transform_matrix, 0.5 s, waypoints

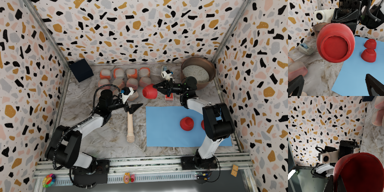R 370 -65 253, 7 100 5, 1 5 -100, 7. L 331 35 204, 36 -92 -18, -93 -37 4, 93. Camera -89 21 978, 49 -3 -87, -4 -100 1
right matrix: 0.997 0.010 0.074 0.370 -0.074 0.052 0.996 -0.065 0.006 -0.999 0.053 0.253; gripper: 0.007
left matrix: 0.108 -0.927 0.360 0.331 -0.150 -0.373 -0.916 0.035 0.983 0.045 -0.180 0.204; gripper: 0.093

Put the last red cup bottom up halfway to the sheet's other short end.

right matrix: 0.997 -0.005 0.077 0.369 -0.077 0.055 0.996 -0.063 -0.009 -0.998 0.054 0.247; gripper: 0.001
left matrix: 0.032 -0.939 0.342 0.331 -0.121 -0.343 -0.932 0.036 0.992 -0.012 -0.124 0.222; gripper: 0.094
